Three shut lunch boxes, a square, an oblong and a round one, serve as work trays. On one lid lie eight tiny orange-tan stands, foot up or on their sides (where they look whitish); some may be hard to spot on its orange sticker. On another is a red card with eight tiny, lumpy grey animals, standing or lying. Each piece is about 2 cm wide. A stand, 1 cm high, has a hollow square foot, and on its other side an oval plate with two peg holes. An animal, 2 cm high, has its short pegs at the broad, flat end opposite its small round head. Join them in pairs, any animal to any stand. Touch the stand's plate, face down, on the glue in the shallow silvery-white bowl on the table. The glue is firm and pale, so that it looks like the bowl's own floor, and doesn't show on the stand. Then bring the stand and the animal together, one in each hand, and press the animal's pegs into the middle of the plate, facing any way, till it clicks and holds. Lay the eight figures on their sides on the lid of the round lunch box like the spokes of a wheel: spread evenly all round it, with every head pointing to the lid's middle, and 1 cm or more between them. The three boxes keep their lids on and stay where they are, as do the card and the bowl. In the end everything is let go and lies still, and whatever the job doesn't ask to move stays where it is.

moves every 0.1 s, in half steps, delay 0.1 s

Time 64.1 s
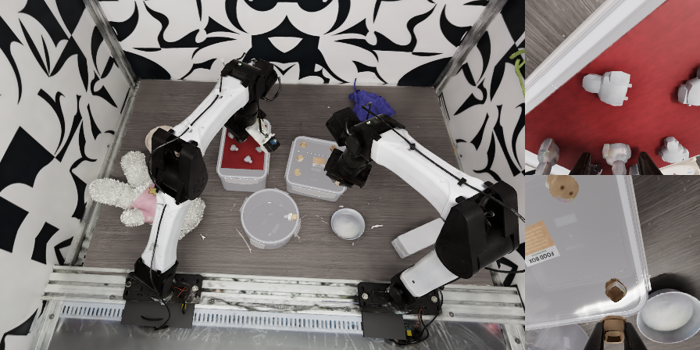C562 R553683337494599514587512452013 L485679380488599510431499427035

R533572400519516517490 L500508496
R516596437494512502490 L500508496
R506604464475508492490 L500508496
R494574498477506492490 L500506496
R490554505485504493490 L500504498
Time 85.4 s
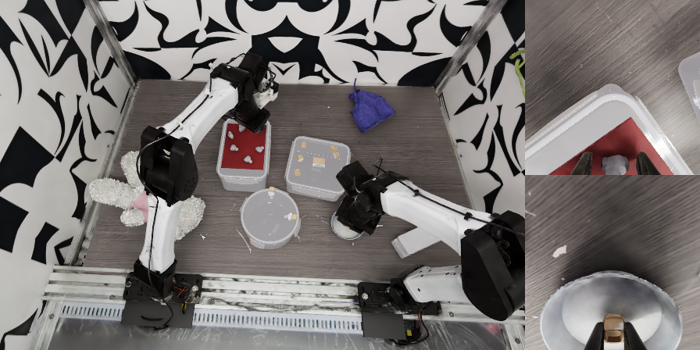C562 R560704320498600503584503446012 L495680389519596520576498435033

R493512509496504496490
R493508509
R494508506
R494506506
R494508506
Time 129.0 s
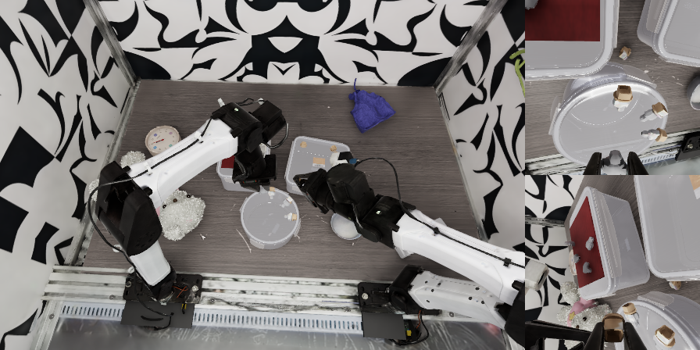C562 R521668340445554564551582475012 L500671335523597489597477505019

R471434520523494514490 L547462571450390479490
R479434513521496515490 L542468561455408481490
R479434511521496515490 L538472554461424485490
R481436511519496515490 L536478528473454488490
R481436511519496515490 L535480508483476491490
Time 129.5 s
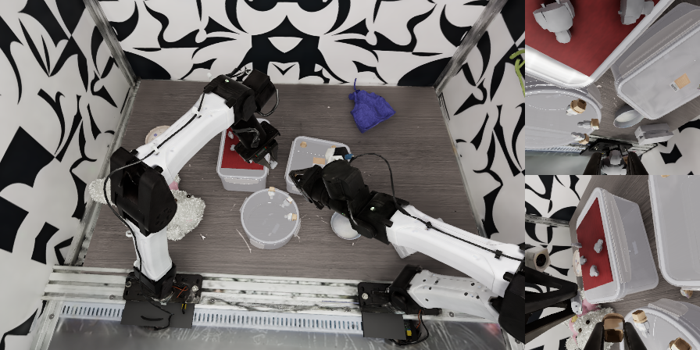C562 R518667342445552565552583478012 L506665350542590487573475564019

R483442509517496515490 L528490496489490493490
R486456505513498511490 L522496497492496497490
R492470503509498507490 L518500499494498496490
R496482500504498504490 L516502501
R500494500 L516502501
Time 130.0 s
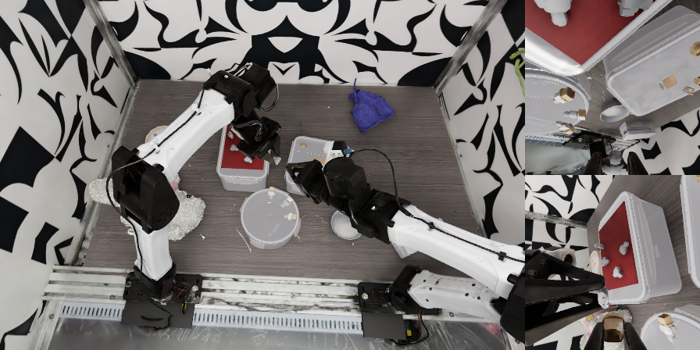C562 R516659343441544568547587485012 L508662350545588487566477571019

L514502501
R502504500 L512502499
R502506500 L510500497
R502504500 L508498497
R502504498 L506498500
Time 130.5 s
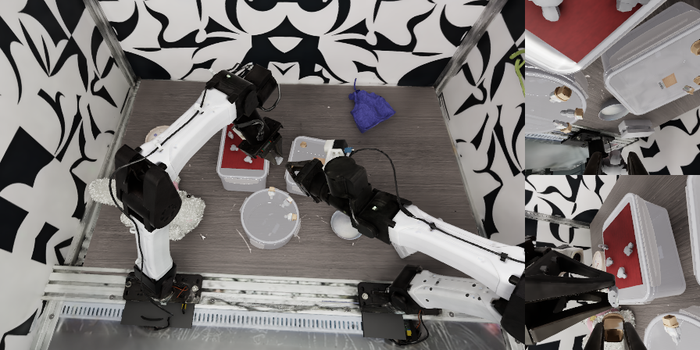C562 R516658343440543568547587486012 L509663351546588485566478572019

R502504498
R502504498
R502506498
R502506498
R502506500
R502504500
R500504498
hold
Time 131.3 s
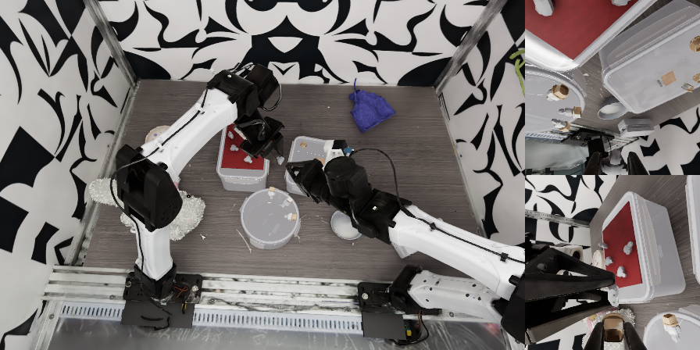C562 R516659343440543567547587486012 L510663351546587485566477571019

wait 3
R500500502 L500500496
L504498494498502498490
L505498492
R500500500 L507496489496504496490
L507496489498504496490
L507496489498502496490
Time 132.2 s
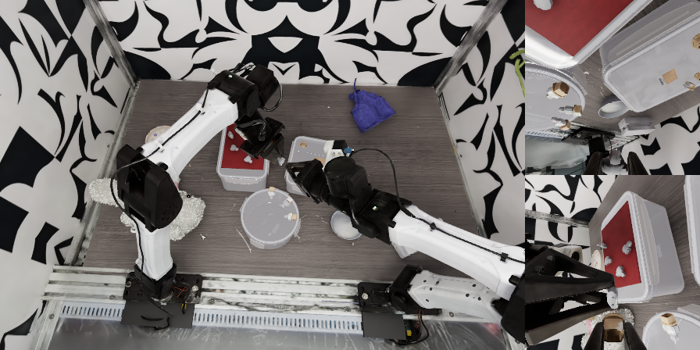C562 R516659343440544567547587486012 L510662350547587484566477571019

L505498492
L504498494
L502498496
L502498496
L502498496
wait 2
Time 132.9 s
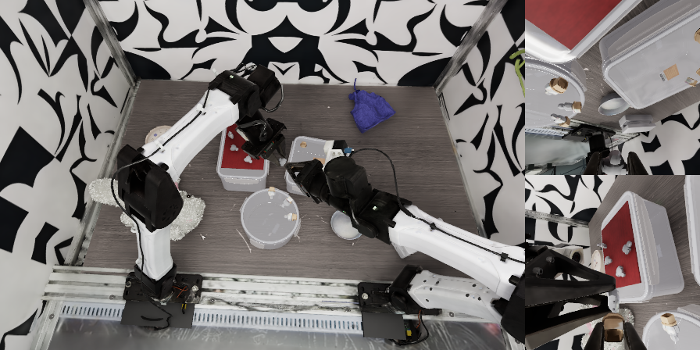C562 R516659343440544567547587486012 L511662349547586483567477571019

hold
hold
hold
L500496500
L500494500
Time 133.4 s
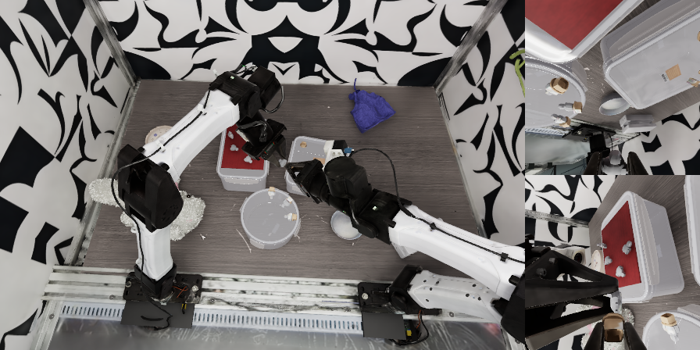C562 R516659343440544567547587486012 L511663349547586483567478571019

L498494500
R502500502500502500490 L500494498500500498490
R502502502 L502494496500502496490
L505492492498502494490
L509492489496502494490
L511490487496504494490
L513490485495504492490
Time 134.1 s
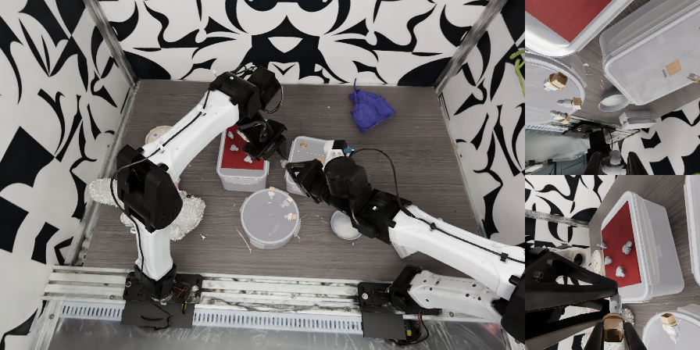C562 R516659343440544567547587486012 L512662348549585481567477571019

L513490485493504492490
L515490485493504492490
L511492487496504494490
L509494489496502496490
L507494491
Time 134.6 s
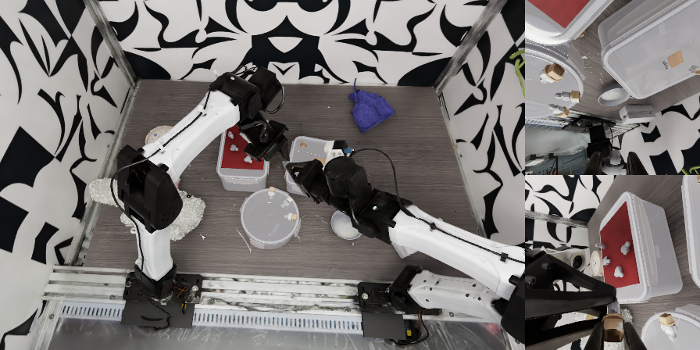C562 R516659343441544567548587485012 L514661346551583479567477571018

L506496494
L506496496
L506496496
L504496496
L504496496
L504496496
L504496496
L504498496
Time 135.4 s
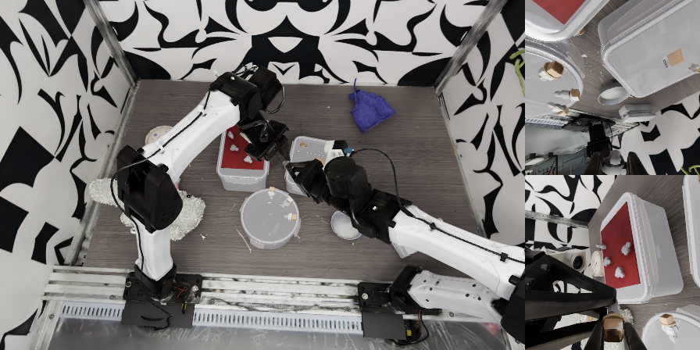C562 R516659343440544568547587486012 L514661346551583479567477571018

L506500494
L506500494
L506500494
L506500494
L504500494
L504500494
R502498498 L489512513504498506490
R502492498500500500490 L474522534509492515490
R504492498500500500521 L474522532509492513490
R504492498500500500521 L476522532509492513490
R502494498500500500518 L476522532509492513490
R502494498 L474522532509492513490
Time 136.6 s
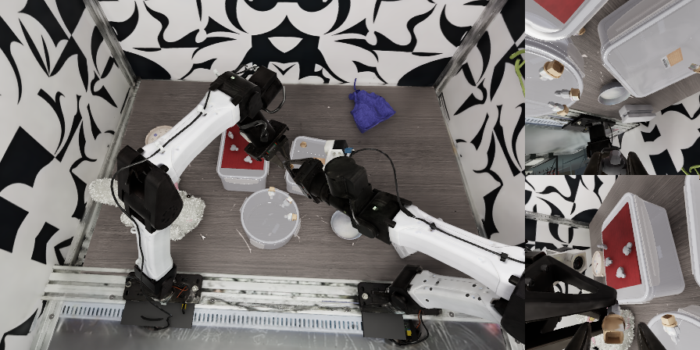C562 R516659343440543568547587486032 L514660346551583479567477571018

R502494498 L474522534509492513490
R502494498 L474522534509492513490
R504494496 L474522534509492513490
R506496494500500500500 L476520530509492511490
R511494487502500502500 L478516530507492510490
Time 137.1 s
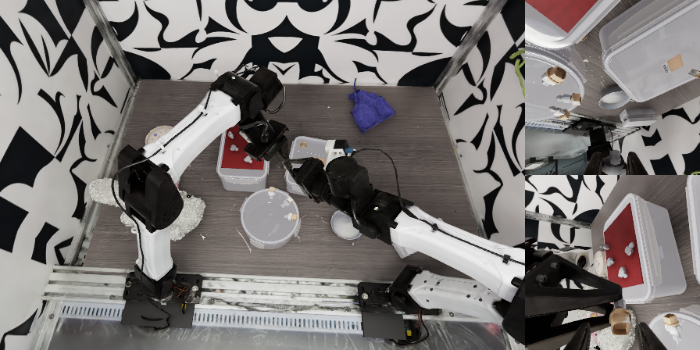C562 R516658343440542568546588486033 L513662347549585481567478571018

R515492481504500504500 L482514523504494506490
R525510478500500494500 L489512515
R533528480495500484500 L493510511
R538556503479500457500 L489514513506506504490
R544582525467500434500 L483518515510514503490
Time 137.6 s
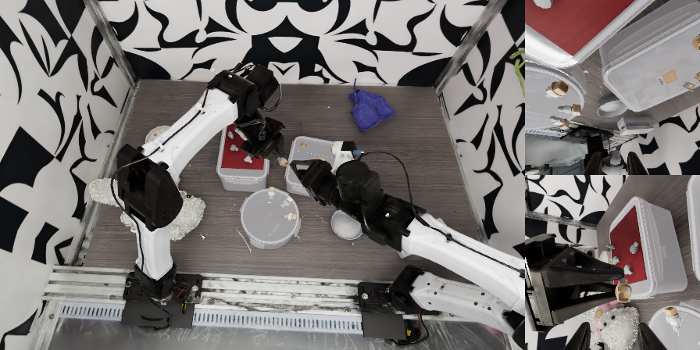C562 R520655340440541569546588488033 L510663350547587484566478572018

R544588555452498417500 L478524505526540504490
R543590567444494410500 L474526494540566505490
R545596567436488408500 L470528476551590507490
R550600557428484409500 L470518468560608504490
R554600553424478415500 L473504460564620502490
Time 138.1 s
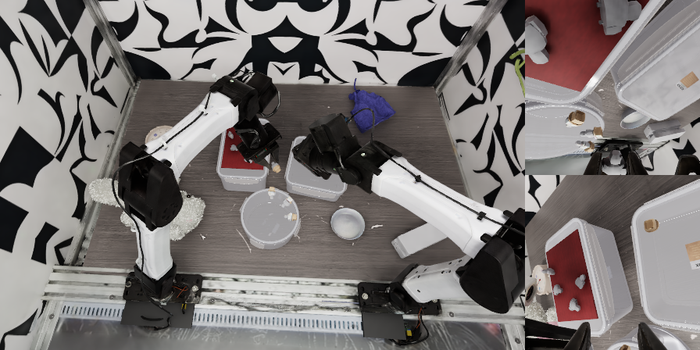C562 R524665358468578554577555467033 L506670349539591483584473547018

R558596550423476423500 L475498458566628500490
R553588549436478438500 L473502462562630502490
R545580545445480452500 L471508462560632504490
R537560520460484465500 L472510464557634506490
R526542506472488476500 L472510464555638506490
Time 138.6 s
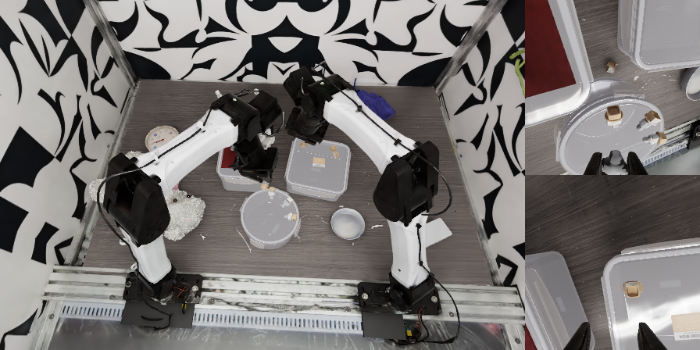C562 R527678379494597525592515463033 L501673339525596487591472469018

R527530480479492481500 L474506468553640506490
R522524476483494485500 L474508468549640509490
R521526479485496487500 L474508468545642509490
R517526483487496489500 L474510466543642511490
R515524485487498491500 L476508470535624510490
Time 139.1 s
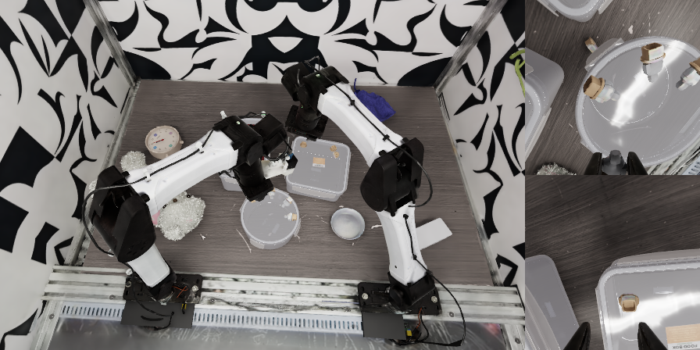C562 R528679380498598519593509466033 L495678330511599496528493404018

R515524487489498491500 L480506471529608508490
R513522489489498491500 L489510483518574507490
R510518493494498494500 L491516489511548507490
R506508496 L498516496506528506490
L498514498502516504490
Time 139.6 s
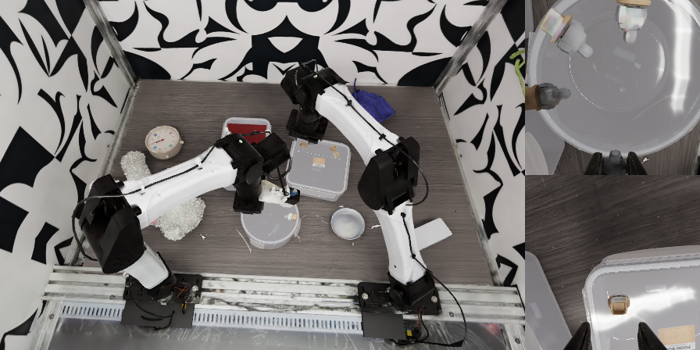C562 R530682378501599515594504467033 L493680325505600501485501401018

L500516498500510504490
L498520498498508506490
L498520498498506506490
L500516498498506504490
R500496500 L500512498
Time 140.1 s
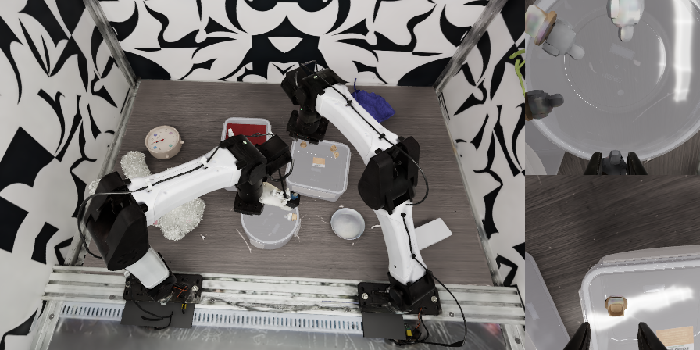C562 R530683378502599514594503467033 L493683325502600499482499402018

R498494502 L500508498
R498492502 L500506498
R498490504 L500506498
R498490504 L500506498
R498490504 L498506496
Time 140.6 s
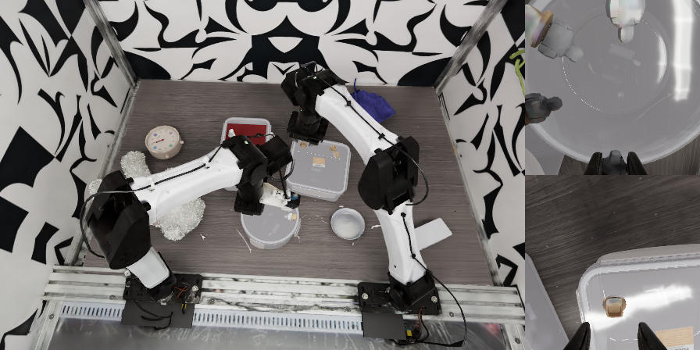C562 R530683378502599513594502467033 L493683325502600499481499402018

R498492502 L498504496
R498492502
R498492502
R498492500
R500492500
R500494500
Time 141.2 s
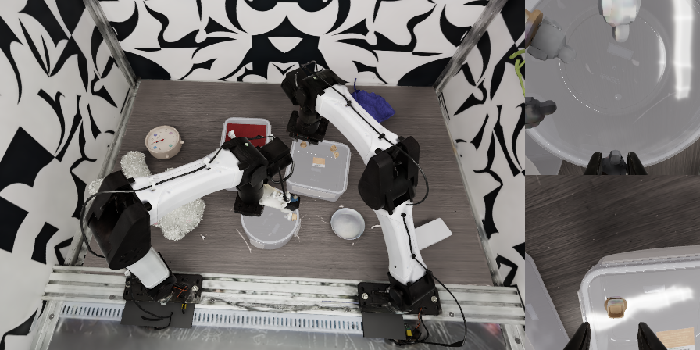C562 R530683378502599514594503467033 L493684325501600499479499402018

hold
hold
hold
hold
hold
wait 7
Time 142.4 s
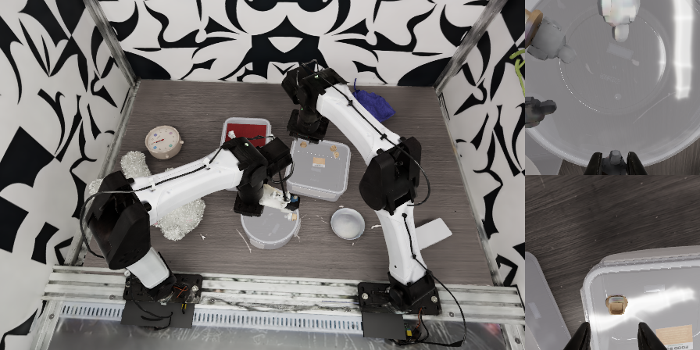C562 R530682378501599515594504467033 L493684325501600499479499402018

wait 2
R500506500498496498500 L500500500500500500514
R502508502498490496500 L500500500500500500511
R502520502496486494500 L500500500500500500510
R502530504494484494500
R502538504491488493500 L507488510503494490500
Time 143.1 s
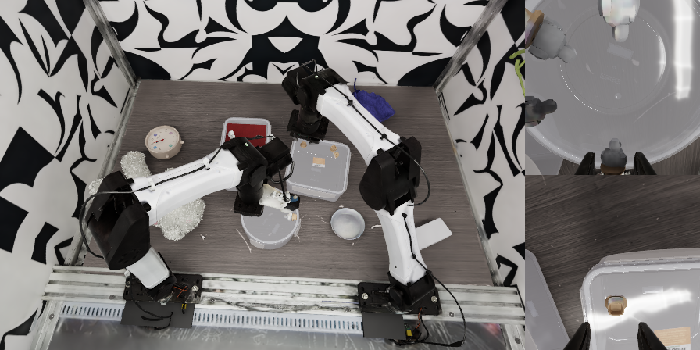C562 R530682378501599515595503470033 L493684325501600499479500402029

R502548504489492493500 L513476519509488479500
R500544502490496495500 L512448557519466451500
R500534500492498495500 L508422592527448426500
R500520502496498496500 L487426631528428414500
R500516502 L480436654528424410500
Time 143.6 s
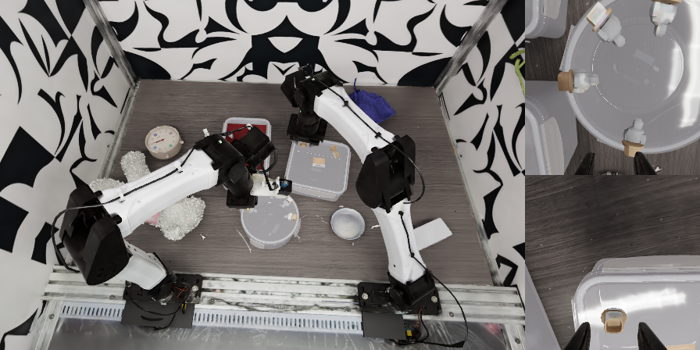C562 R531687379503599512596500474033 L490677332521597511498512401029

R500516500 L479454664524430412500
R500516500 L479460668524438416500
R500514500 L479454668527448420500
R500512500 L477446668529456424500
R500504500 L476462650526468436500
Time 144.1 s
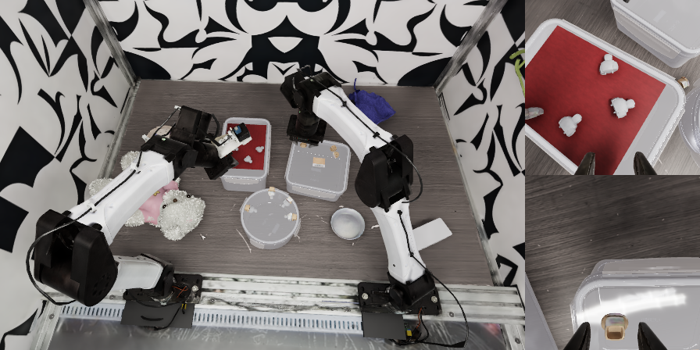C562 R531689379504599510597499474033 L477671363550574544554513417029

L475482630519476449500
L486500587510488465500
L496508558507494478500
L504502536505500486500
L506498526505500490500
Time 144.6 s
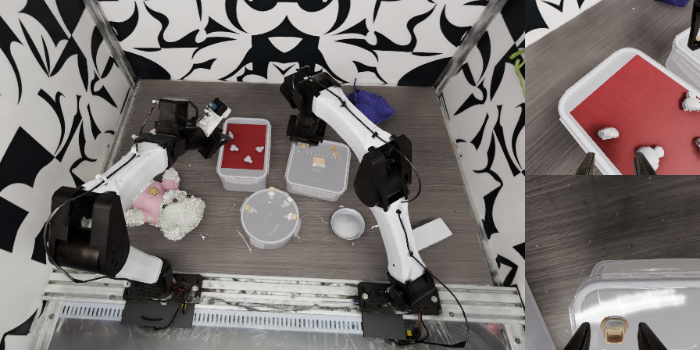C562 R531688379504599510597498474033 L473673377556563553566505425029

L501496520505500492500
L501496520505500492500
L499498518504500494500
L499498518504500494500
L499500514
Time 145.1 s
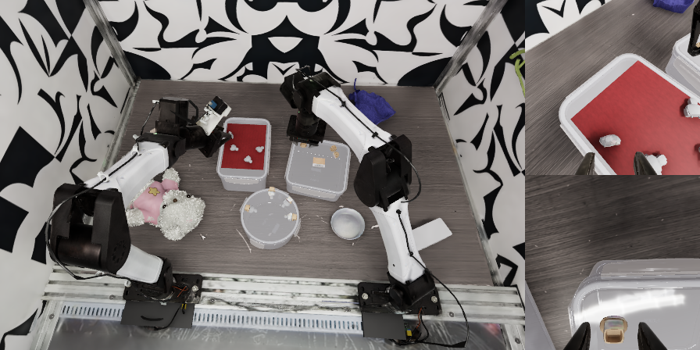C562 R531688379505599510597498474033 L473673378558561554566504425029

L501496510
L502494506
L500496504
hold
hold
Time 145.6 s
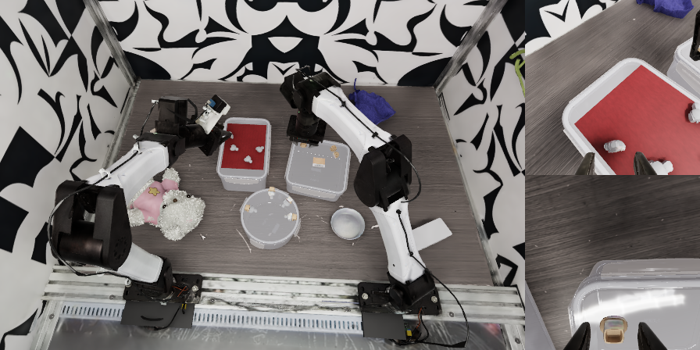C562 R531688379505599510597498474033 L473673380559559555566503425029

hold
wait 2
R500500500500500500467 L502500502500498500505
R500500500500500500467 L502502502498498500505
R500500500500500500487 L506508506498496500500
R500500500500500500488 L509514509496494502500
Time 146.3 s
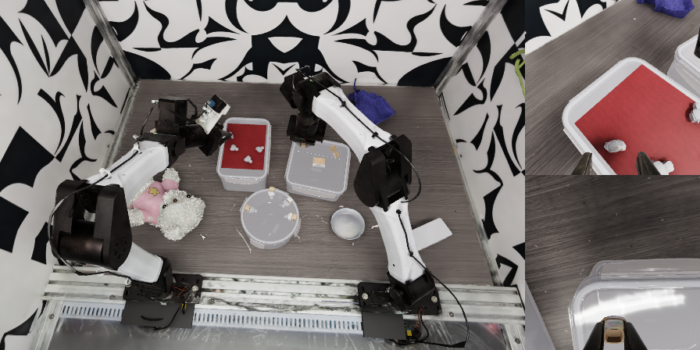C562 R531688379505599510597498474013 L473673380559559554566502425033

R502482498504504504488 L513516511496494502500
R502464496511506507488 L513518513496494502500
R518450463513514509490 L517514515498496502500
R531436432515520511490 L515512517498498504500
R547438399519528513490 L515508517
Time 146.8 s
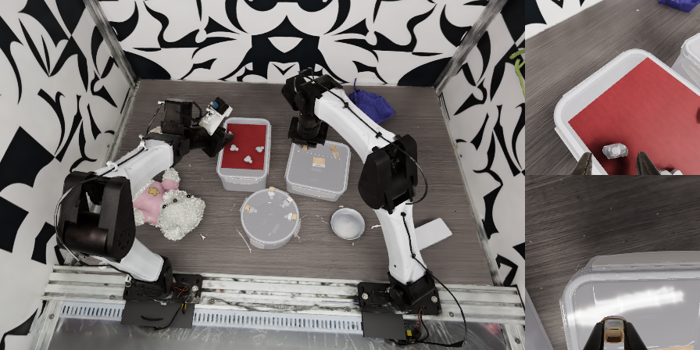C562 R533688374505599510596498472013 L475678381558562553568498427033

R553444388523532516490 L515506517500500504500
R558462378529534520490 L513504511
R554472378534534524490 L511500509
R552488378540532529490 L506498506
R548498382544530535490 L506498504
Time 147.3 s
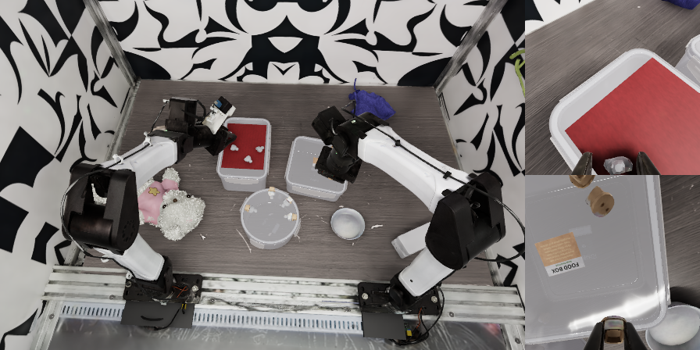C562 R548682345502599517590506457013 L476680383558563552568498427033

R547542393532526526490 L506498504
R542578405517522517490 L506498504
R524598442492514499490 L506498504
R512602467475510488490 L502498504
R496568498479506487490
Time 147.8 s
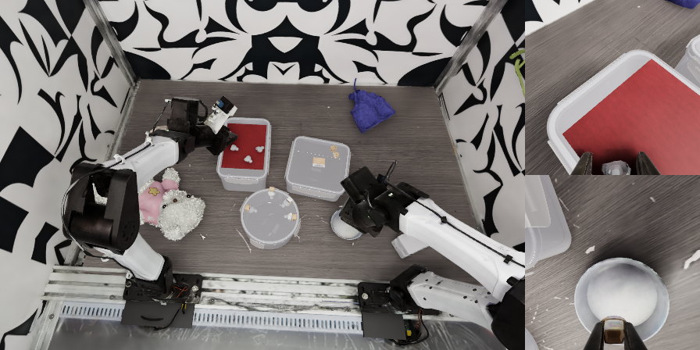C562 R560695320499598522584513447013 L477680383557564552568499426033

R494548504485504491490
R492522507496504496490
R493514509498504498490
R493512509498502498490
R495510508498502498490
